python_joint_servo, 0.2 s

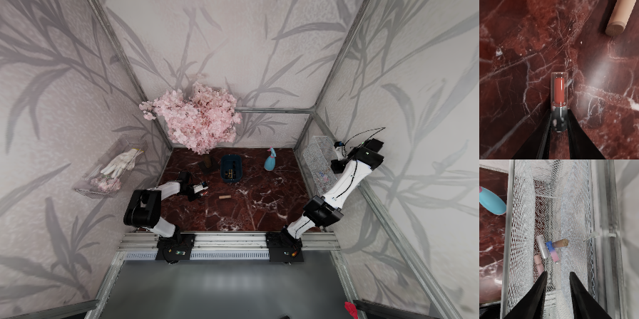R joints -47 98 125 -86 -13 -48, 278 -550 348, 50 -23 -83, -1 -97 26, 35. L joints -3 90 41 -28 22 58, 273 226 17, 18 -38 -91, -90 -44 0, 21. Camera -131 -36 899, 64 -2 -77, -1 -100 2
right.servo_j([-0.820, 1.707, 2.182, -1.500, -0.223, -0.832])
right.gripper.move(0.035)
left.servo_j([-0.054, 1.576, 0.719, -0.488, 0.376, 1.011])
left.gripper.move(0.021)

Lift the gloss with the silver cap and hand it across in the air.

right.servo_j([-0.849, 1.618, 2.184, -1.454, -0.315, -0.864])
left.gripper.move(0.013)
